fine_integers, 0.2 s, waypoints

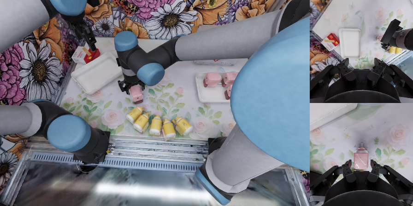R 264 129 90, 0 0 -100, 41 -91 -1, 64. L 330 304 304, -1 3 -100, -66 -75 -1, 85. Camera -120 10 689, 47 3 -88, 7 -100 0
26367,12889,8950,-30659,-6592,45,6434,32992,30375,30414,-29168,11037,316,8491

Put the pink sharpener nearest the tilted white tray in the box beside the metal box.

26270,12819,8264,-30690,-6438,39,6455,32989,30378,30408,-29168,11036,318,8489
